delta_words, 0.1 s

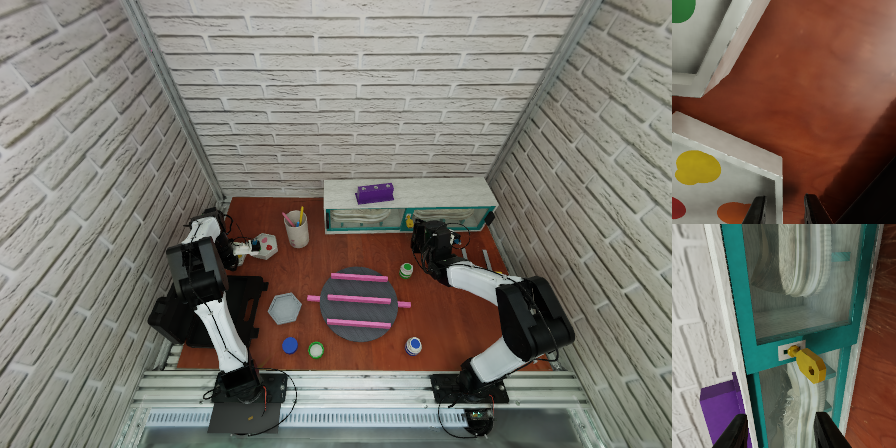R 279 729 576, -2 39 92, -2 92 -39, 38. L -375 854 498, 0 100 0, 36 0 -93, 24. Camera 879, 0 78 63, 100 0 0

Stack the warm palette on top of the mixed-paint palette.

R tipaway 0 close 1 L down 3 away 3 tipaway 0 close 24
